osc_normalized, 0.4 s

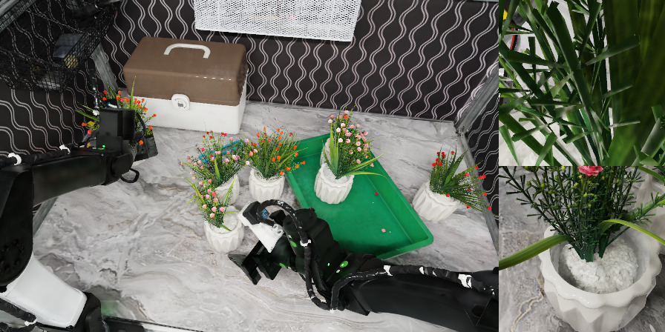R 216 22 93, 38 77 -51, 89 -46 -2, 100. L 422 364 114, 71 37 -60, 45 -89 -1, 92. Camera -75 -21 720, 61 9 -79, 14 -99 0

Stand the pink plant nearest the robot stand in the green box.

[0.144, 0.252, -0.150, -0.029, 0.007, -0.054, -1.00, -0.348, 0.110, 0.001, -0.005, 0.003, 0.028, -0.01]
